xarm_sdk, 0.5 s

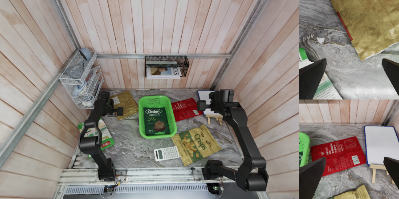R 347 -310 290, 76 -2 -65, -1 -100 1, 86. L 391 341 102, 33 0 -94, 0 -100 0, 85. Camera -119 68 896, 64 -1 -77, -1 -100 0
right.set_servo_cartesian([347.3, -310.3, 289.9, 178.7, -49.6, 0.4])
right.set_gripper_position(850)
left.set_servo_cartesian([391.1, 340.8, 102.2, 179.9, -19.1, -0.3])
left.set_gripper_position(845)

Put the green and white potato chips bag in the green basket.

right.set_servo_cartesian([347.3, -310.4, 290.2, 178.7, -49.7, 0.4])
left.set_servo_cartesian([289.1, 461.0, 57.3, 179.7, -19.9, 14.2])
left.set_gripper_position(850)
